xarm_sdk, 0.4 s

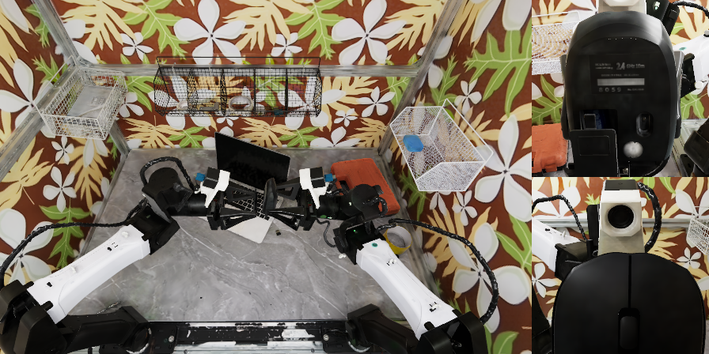R 213 -61 384, 4 99 13, 100 -4 0, 56. L 214 -14 368, -3 -100 2, -100 3 -1, 52. Camera -119 -42 885, 62 -1 -78, -1 -100 0
right.set_servo_cartesian([212.8, -61.2, 384.3, -1.7, -82.4, -90.6])
right.set_gripper_position(508)
left.set_servo_cartesian([213.8, -14.2, 367.7, -31.8, -88.9, 120.2])
left.set_gripper_position(471)

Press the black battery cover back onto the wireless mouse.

right.set_gripper_position(136)
left.set_servo_cartesian([213.4, -21.1, 364.3, 26.3, -89.4, 61.5])
left.set_gripper_position(447)
